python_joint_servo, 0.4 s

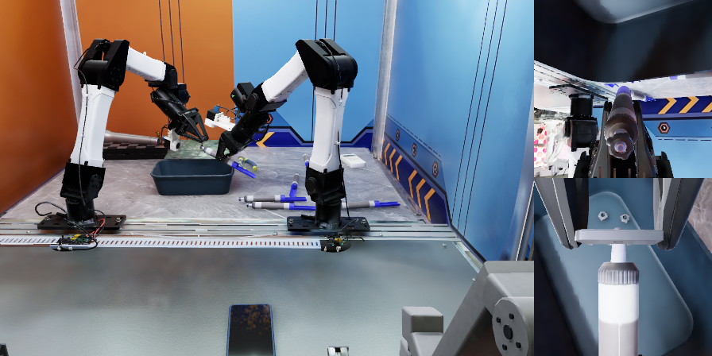R joints 40 87 52 -17 -17 -20, 261 -17 113, 26 62 -74, 92 -40 -1, 18. L joints -22 113 93 -73 52 -87, 289 45 161, -32 -71 -63, 91 -40 -1, 24. Camera -976 -165 491, 94 1 -34, 1 -100 0
right.servo_j([0.704, 1.515, 0.901, -0.291, -0.301, -0.353])
right.gripper.move(0.018)
left.servo_j([-0.392, 1.973, 1.616, -1.274, 0.909, -1.515])
left.gripper.move(0.024)

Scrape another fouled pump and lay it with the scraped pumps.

right.servo_j([0.705, 1.506, 0.899, -0.293, -0.297, -0.350])
right.gripper.move(0.000)
left.gripper.move(0.000)
